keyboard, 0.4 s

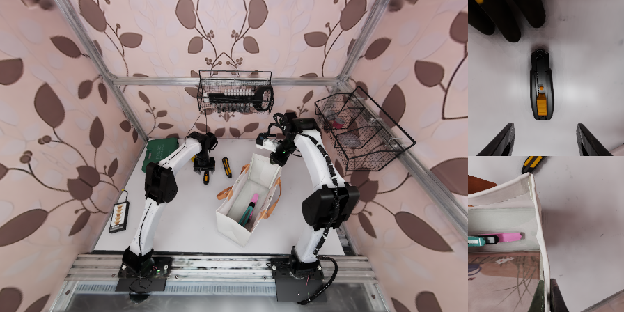R 173 569 430, -23 96 16, 52 -2 85, 4. L -157 733 480, -2 100 -6, 100 2 4, 62. Camera 798, 0 78 63, 100 0 0

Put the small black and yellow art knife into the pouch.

R> a1 x4 L> r1 s1
